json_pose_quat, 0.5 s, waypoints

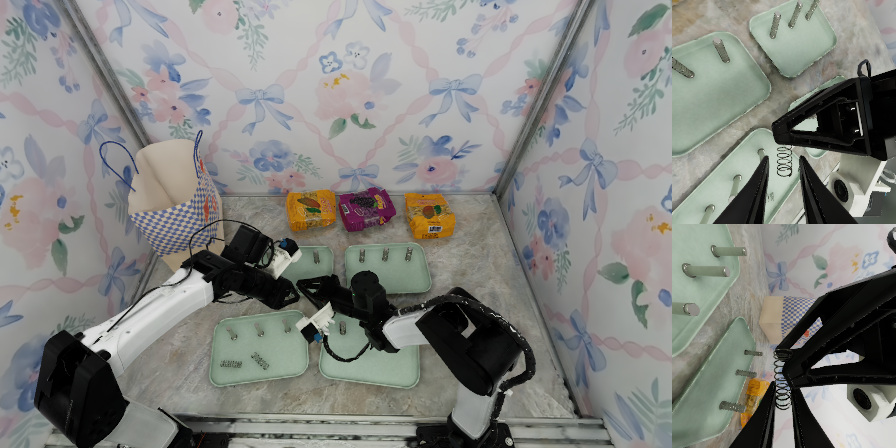R 316 37 151, 45 88 -12, 2 13 99, 17. L 290 64 159, 19 -52 -83, -61 -73 31, 31. Camera -103 -56 878, 64 1 -76, -3 -100 -3
{"right": {"position": [0.316, 0.037, 0.151], "rotation": [0.169, 0.159, 0.732, 0.640], "gripper": 0.017}, "left": {"position": [0.290, 0.064, 0.159], "rotation": [0.228, 0.912, -0.290, 0.177], "gripper": 0.031}}

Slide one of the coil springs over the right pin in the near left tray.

{"right": {"position": [0.316, 0.037, 0.153], "rotation": [0.014, 0.319, 0.676, 0.665], "gripper": 0.000}, "left": {"position": [0.295, 0.064, 0.174], "gripper": 0.033}}
